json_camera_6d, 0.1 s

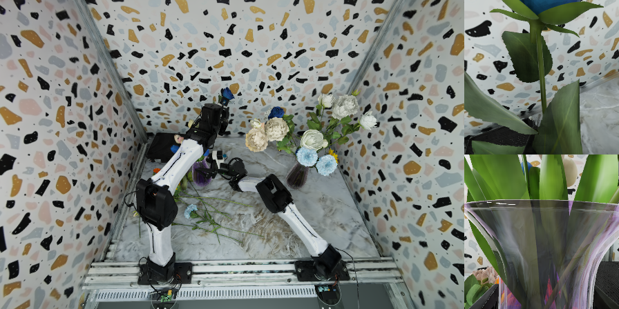R -158 42 920, -94 -25 -24, 4 -77 64, 75. L -64 -162 845, 10 -47 88, 91 41 12, 4. Camera 881, 1 -64 -76
{"right": {"position": [-0.158, 0.042, 0.920], "rotation": [0.343, -0.593, -0.729, 0.037, -0.767, 0.641], "gripper": 0.075}, "left": {"position": [-0.064, -0.162, 0.845], "rotation": [0.414, -0.782, -0.466, 0.905, 0.408, 0.121], "gripper": 0.004}}

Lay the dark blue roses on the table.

{"right": {"position": [-0.158, 0.042, 0.919], "rotation": [0.344, -0.592, -0.729, 0.036, -0.767, 0.640], "gripper": 0.069}, "left": {"position": [-0.064, -0.176, 0.811], "rotation": [0.395, -0.755, -0.524, 0.915, 0.374, 0.151], "gripper": 0.000}}
